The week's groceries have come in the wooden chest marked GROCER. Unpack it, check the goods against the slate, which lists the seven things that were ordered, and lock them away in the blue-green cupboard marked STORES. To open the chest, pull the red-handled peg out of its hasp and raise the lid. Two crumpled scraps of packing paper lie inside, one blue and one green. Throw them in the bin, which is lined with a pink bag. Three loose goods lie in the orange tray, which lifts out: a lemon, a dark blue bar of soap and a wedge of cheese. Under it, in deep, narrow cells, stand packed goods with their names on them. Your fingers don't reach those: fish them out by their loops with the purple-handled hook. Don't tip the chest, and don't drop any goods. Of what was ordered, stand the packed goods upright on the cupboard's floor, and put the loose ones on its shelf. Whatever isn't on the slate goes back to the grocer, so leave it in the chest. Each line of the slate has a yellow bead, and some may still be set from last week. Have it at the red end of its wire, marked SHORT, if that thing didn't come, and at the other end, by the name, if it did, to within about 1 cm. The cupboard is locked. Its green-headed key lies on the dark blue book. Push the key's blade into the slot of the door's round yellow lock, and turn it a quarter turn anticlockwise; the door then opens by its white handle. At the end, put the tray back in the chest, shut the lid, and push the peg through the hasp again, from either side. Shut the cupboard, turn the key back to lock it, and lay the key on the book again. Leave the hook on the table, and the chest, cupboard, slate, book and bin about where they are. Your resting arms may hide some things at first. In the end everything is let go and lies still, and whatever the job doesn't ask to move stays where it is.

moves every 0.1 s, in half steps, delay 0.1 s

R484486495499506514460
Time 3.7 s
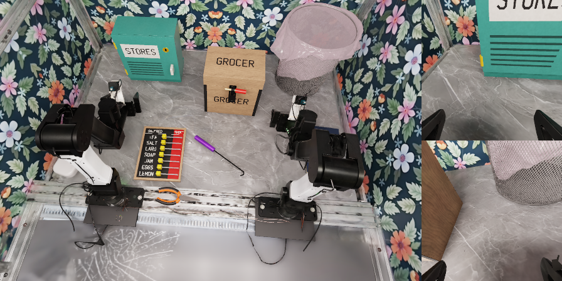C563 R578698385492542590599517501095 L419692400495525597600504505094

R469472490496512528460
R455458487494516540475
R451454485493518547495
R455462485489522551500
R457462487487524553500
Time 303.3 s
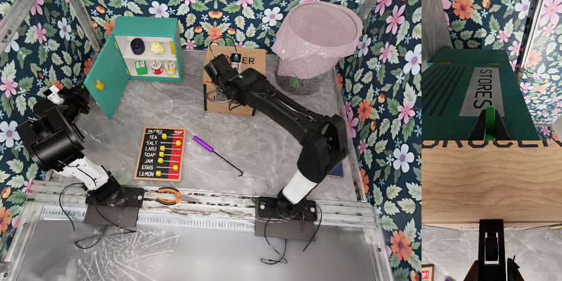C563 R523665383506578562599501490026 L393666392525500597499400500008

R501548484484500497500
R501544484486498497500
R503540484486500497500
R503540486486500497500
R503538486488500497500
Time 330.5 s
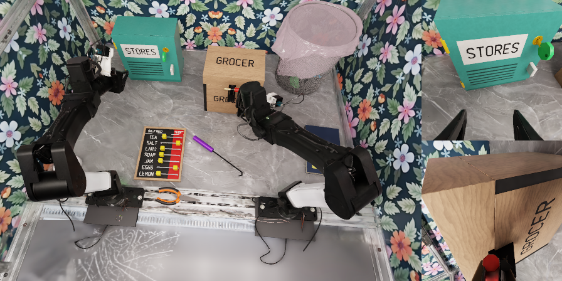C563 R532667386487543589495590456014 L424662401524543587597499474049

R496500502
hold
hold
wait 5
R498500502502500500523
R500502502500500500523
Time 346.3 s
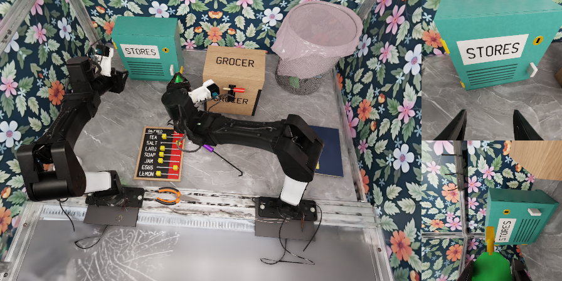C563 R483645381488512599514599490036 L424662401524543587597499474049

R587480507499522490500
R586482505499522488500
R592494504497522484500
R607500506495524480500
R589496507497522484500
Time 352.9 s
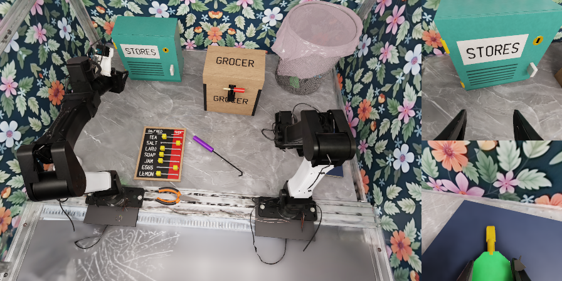C563 R612709356589542518519500402036 L424662401524543587597499474049

R506498494
R504498494
R502498494
R502498496
hold
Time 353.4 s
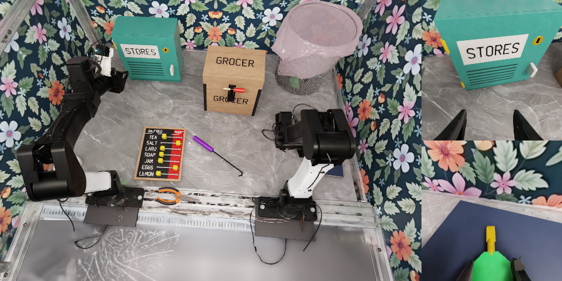C563 R613709355590541516518499402036 L424662401524543587597499474049

hold
hold
hold
hold
hold
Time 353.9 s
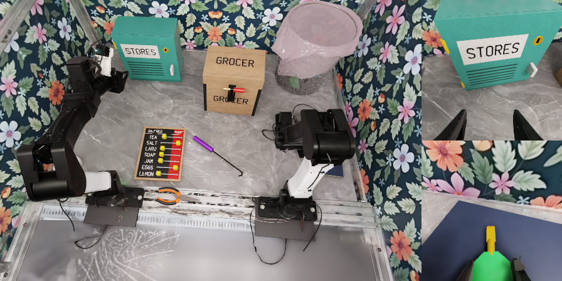C563 R613709354590541516518498402036 L424662401524543587597499474049

R500500502502500500517
R500500502502500500517
R500500502502500500511
hold
hold
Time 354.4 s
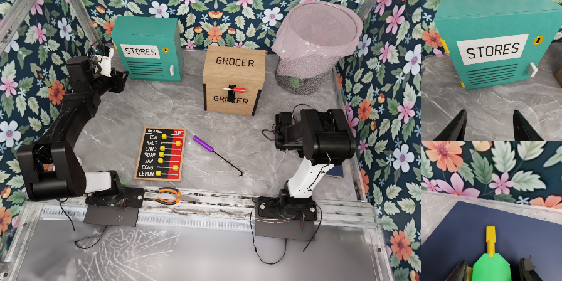C563 R613709354590541516518498402051 L424662401524543587597499474049

hold
hold
hold
hold
hold
R494478498
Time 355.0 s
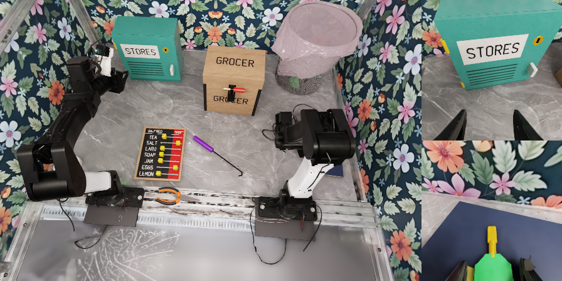C563 R613709355590540516518499402051 L424662401524543587597499474049

R490456497
R480430499498498504500
R474414504499496510500
R460418502493490520500
R449432493486486531500
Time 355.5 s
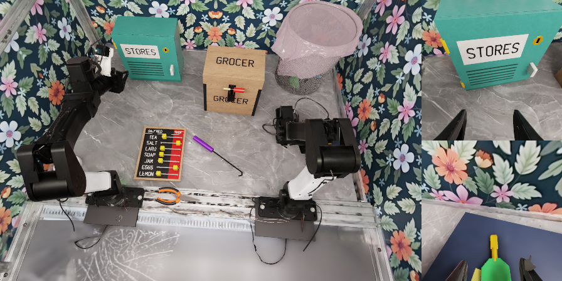C563 R611696356589541518518504402051 L424662401524543587597499474049

R441446488480482539500
R439452486479480543500
R453474483480486533500
R467492484483490523500
R477508483485494515500
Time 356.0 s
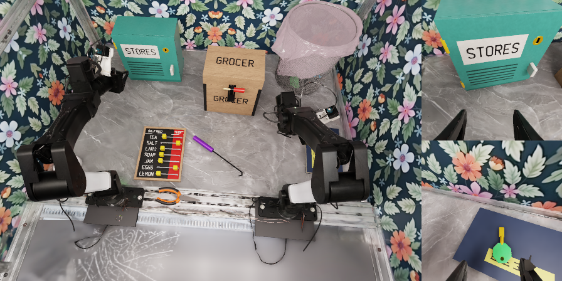C563 R604686356580556522525502403051 L424662401524543587597499474049

R483508489491494513500
R484502497497496510500
R484500501499496510500
R488498503500496508500
R492494502502498506500
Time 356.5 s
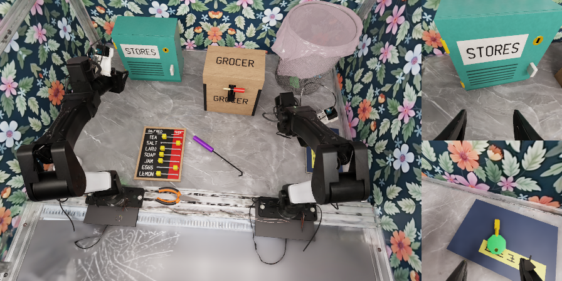C563 R602688355577561520527498404051 L424662401524543587597499474049

R496494502
R498496502
hold
hold
hold
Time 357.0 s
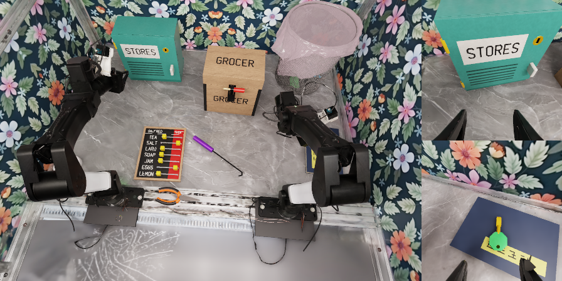C563 R601687355576562521527500404051 L424662401524543587597499474049

hold
hold
hold
hold
hold
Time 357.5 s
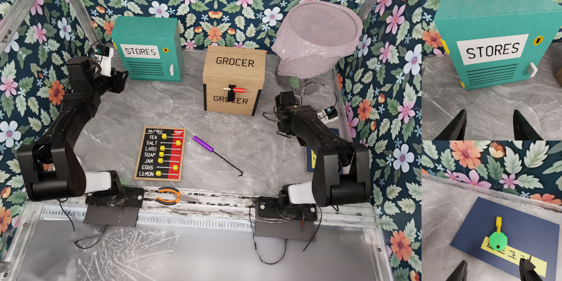C563 R601687355576562521527500404051 L424662401524543587597499474049

hold
hold
hold
hold
hold
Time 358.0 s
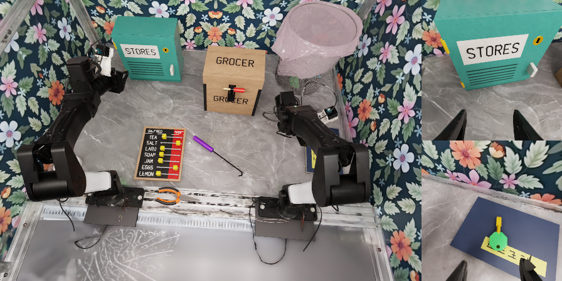C563 R601687355576562521527500404051 L424662401524543587597499474049

done
